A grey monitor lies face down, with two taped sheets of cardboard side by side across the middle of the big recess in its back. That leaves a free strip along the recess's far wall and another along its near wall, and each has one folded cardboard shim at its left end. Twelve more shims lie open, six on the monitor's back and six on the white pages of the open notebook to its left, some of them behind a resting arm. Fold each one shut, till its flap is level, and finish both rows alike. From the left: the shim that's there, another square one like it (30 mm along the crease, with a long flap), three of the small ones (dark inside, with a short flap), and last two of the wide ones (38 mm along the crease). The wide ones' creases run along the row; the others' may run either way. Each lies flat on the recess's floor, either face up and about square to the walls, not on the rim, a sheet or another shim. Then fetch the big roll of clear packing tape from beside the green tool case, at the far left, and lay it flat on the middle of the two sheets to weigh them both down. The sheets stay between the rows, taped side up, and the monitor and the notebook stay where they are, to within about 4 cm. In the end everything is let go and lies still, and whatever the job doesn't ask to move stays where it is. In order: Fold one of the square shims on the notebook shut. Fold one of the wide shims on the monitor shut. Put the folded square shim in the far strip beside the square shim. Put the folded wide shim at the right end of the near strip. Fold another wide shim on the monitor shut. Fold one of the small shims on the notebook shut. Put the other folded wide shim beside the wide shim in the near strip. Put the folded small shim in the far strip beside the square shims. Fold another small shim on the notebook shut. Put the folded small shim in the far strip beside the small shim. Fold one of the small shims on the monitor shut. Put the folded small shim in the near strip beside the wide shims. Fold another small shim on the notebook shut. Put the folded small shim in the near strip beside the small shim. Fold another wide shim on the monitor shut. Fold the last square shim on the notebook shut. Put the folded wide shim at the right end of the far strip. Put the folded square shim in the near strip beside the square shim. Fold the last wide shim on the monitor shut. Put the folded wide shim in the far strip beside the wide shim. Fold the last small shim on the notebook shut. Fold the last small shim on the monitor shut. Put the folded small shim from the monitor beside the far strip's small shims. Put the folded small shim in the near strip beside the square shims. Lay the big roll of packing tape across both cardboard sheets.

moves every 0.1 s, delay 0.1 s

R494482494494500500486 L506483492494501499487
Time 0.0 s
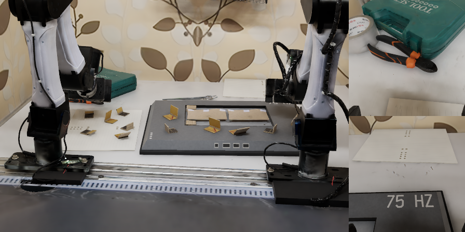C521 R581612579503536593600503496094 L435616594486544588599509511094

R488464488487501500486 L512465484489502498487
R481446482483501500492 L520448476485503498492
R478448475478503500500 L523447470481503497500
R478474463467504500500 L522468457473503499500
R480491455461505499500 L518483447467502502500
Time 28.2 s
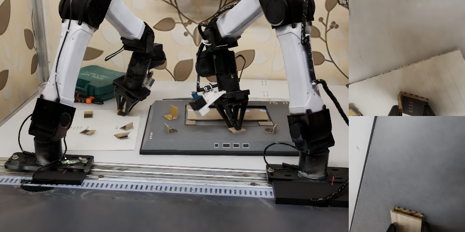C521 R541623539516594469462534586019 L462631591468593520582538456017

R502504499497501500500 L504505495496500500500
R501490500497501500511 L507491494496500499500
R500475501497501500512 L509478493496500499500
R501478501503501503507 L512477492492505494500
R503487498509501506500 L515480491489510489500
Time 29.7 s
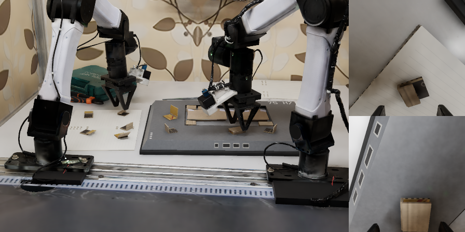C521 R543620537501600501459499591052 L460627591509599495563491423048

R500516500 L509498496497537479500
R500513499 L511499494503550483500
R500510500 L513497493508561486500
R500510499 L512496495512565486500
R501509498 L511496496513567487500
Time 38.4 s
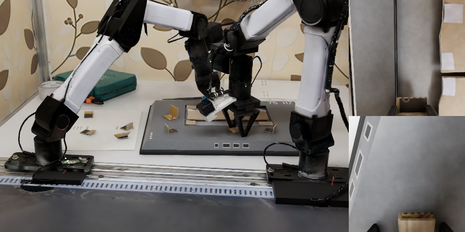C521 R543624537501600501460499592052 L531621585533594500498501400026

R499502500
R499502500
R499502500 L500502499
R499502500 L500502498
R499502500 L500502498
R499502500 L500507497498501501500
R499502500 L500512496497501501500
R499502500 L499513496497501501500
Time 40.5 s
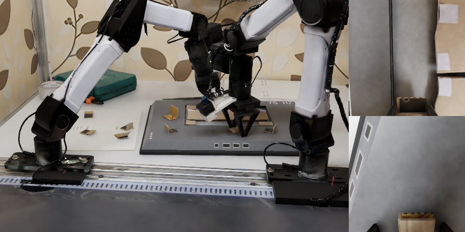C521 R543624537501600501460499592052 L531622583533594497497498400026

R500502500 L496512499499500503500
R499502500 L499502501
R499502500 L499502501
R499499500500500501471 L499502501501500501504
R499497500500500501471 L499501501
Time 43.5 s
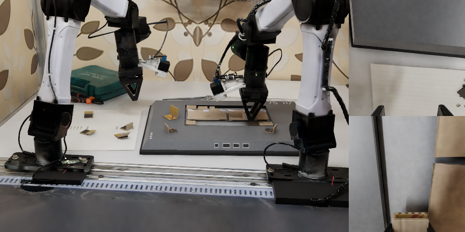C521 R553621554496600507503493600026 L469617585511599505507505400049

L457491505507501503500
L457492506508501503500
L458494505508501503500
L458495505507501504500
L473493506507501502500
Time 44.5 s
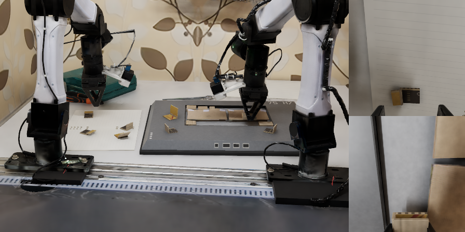C521 R552621554496600507503493600026 L441621586500600509509509401049

L490495506506501501500
L490498504506501501500
L490498504506500500500
L491497504506500500500
L492496505506500500500
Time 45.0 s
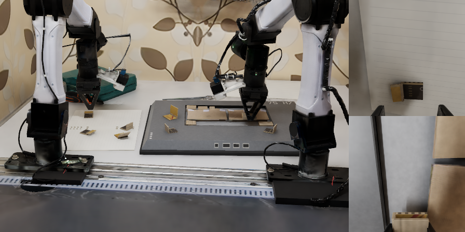C521 R552621554496600507503493600026 L437624586499599510509511401049

L493495506506500500500
L493495505505500500500
L494493505505500500500
L496493504504500500500
L498492503504500500500
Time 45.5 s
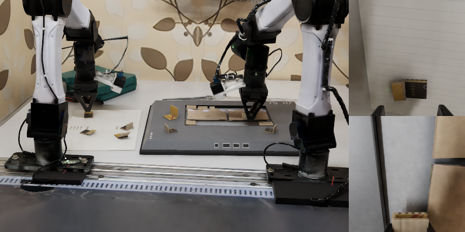C521 R552621554496600508503493600026 L435625587498599512509512401049

L498492503504500499500
L498492503504500499500
L499492503504500499500
L499492502503500499500
L500493503503500499500
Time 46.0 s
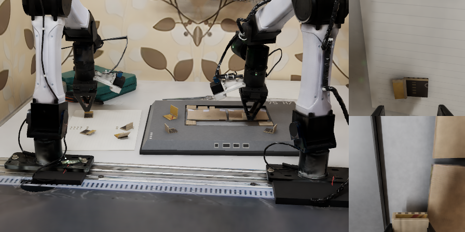C521 R552621554496600508503493600026 L435625587498599513509514401049

L500496502
hold
hold
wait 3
R502504499499500498500
R503508498497500497500
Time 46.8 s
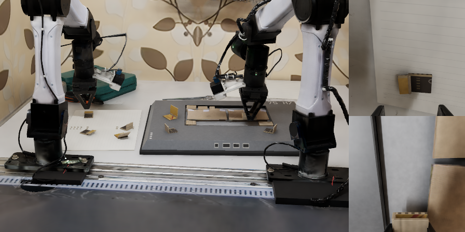C521 R552621554496600508503493600026 L434623588498599516509516402049

R503508498497500497500
R503511497496500497500
R503513497495500497500
R503512497496500497500
R503513497496500497500
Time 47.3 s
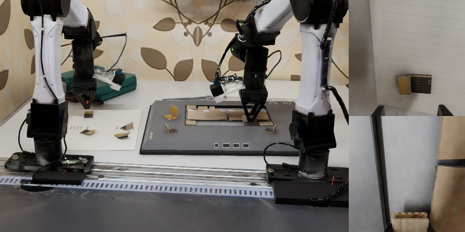C521 R553623554497600505503495600026 L435623588498599516509516402049

R503512497496500497500
R503511497496500497500
R505510497497500496500
R507507498498500495500
R506506499498500496500
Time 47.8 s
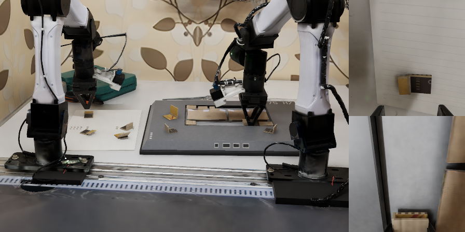C521 R553625554499600502503498600026 L435623588498599516509516402049

R505506498498500496500
R504506498498500497500
R504505497498500497500
R503505497498500498500
R503505497498500498500
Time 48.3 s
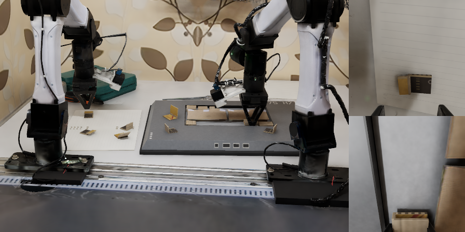C521 R554625554500600503503497600026 L435623588498599516509516402049

R503505497
R502504497
R501502498
R501502498
R501501498
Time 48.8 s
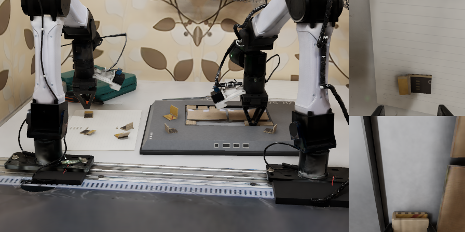C521 R554626553502600501503498600026 L435623588498599516509516402049

R501501498
R500501498
R500501498
R500501498
R501501498
R501501498
R501501498
R500501498
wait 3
R500500500500500500504 L500513503494498499500
L500526506488495498500
R499493501502500501500 L500531506488495498500
R499487502504500502500 L501529503491496498500
R497476504508500503500 L502520497495498499500
R496465508513500505500 L502516498497499499500
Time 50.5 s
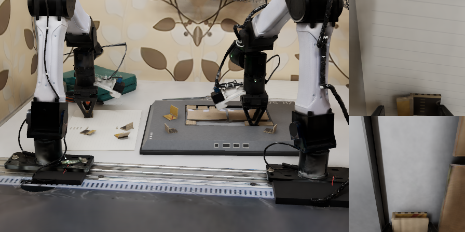C521 R554626553502600502503498600029 L434631590499600506512506401049

R498462505509507502500 L502514498497499499500
R502465500503514497500 L502514497497499499500
R506473493497520492514 L501512497497499499500
R508477489495523490514 L502512497497499500500
R512484482494524488508 L502509493499499500500
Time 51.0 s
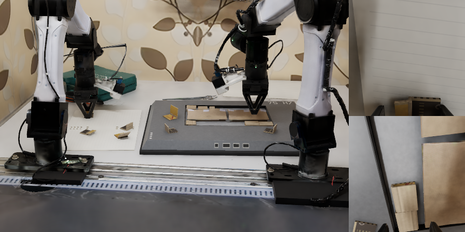C521 R555615553504600507515492599039 L434632590499600506512506401049

R515488479493525487500 L503507489500499500500
R516491479494525487500 L502503490508499502483
R516491481496525486500 L502500491515499503483
R516493481497525485500 L501500494517499504489
R515495481498525485500 L500500499516499505495
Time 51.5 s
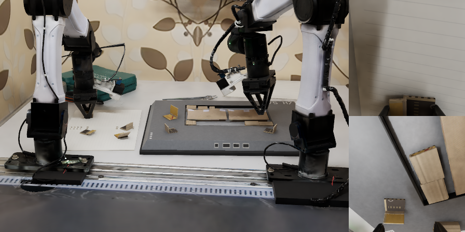C521 R560612545519598493543498590043 L434632587499598517513517402037

R513500483499525484500 L500500501514499505495
R513505485499524483500 L500501501514499505495
R509505489505535484500 L500504496509499504504
R507502493512546486500 L501508493505499503500
R504498497518554487500 L501507494501499502490
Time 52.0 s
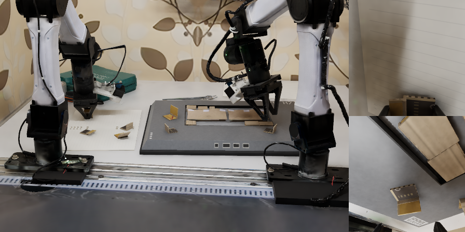C521 R563614539531593482570490570043 L434631587496594535513535407037

R503497499521558487500 L501507494
R503497499522560486500 L501505494
R503497499522562486500 L501504494
R502497499523562486500 L501492492
R502497499522561486500 L501482490
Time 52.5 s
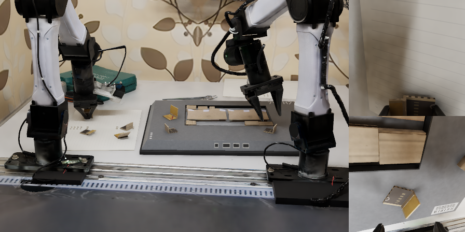C521 R563615539532593481595468504043 L434631587496593537513537408037

R502497499517545489500 L501482491
R502497500511528492500 L501481500501492498490
R502497500506514495500 L501484509503484495490
R503497500503506496500 L501488514505478492514
R503497500502503497500 L500490516505474491513
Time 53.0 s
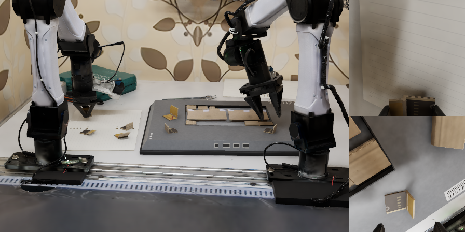C521 R562615539532593480583463458043 L434628584495594534521534408038

R502497500 L500493513505464487510
R502497500 L501494511506454482500
R502498500 L501495508506446479500
R502498501 L501495508506441477500
R501498501 L501495508506439476500
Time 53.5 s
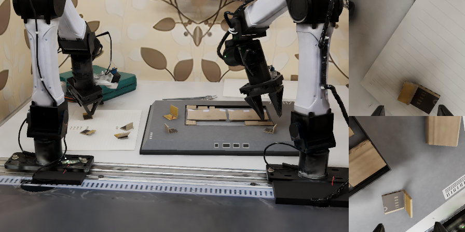C521 R563614539533592480581461455043 L435627585496594535566529430049

L502495508506438476500
L501495508506438476500
L501495508507437476500
L501500509506454483500
L501505509505471489500
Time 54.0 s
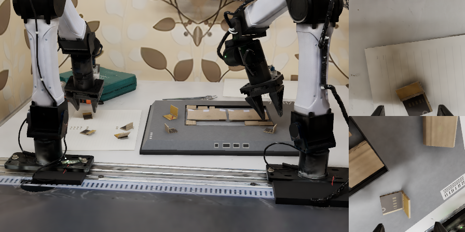C521 R563614539534592480580461455043 L435627586496593535600506494049

L501508509504485495500
L502506507503493498500
L501506506502496500500
L501506506502498500500
L500507505
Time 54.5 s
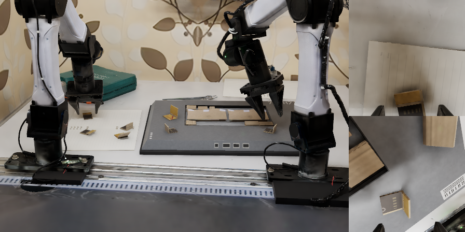C521 R563614539534592480580461455043 L435630587497593536599499512049

L500508504
L500508504
L500505505
L500503505
L500502504
